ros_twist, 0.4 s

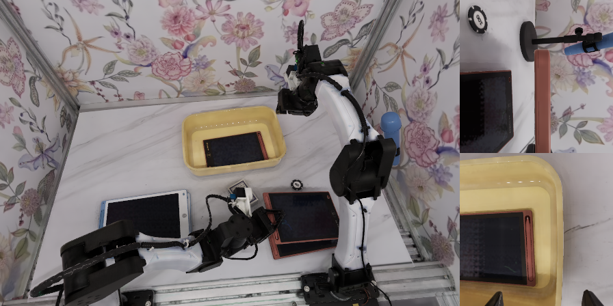R 491 -227 187, 35 21 -91, 3 -98 -22, 50. L 176 -155 129, 46 -84 -28, 1 -31 95, 5. Camera -84 -14 847, 55 -3 -84, -8 -100 -2

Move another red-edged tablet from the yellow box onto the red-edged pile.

right_twist: {linear: {x: 0.000, y: 0.000, z: 0.000}, angular: {x: 0.00, y: 0.00, z: 0.00}}
right_gripper: {position: 0.050}
left_twist: {linear: {x: -0.013, y: -0.005, z: -0.050}, angular: {x: 0.04, y: 0.01, z: 0.00}}
left_gripper: {position: 0.000}
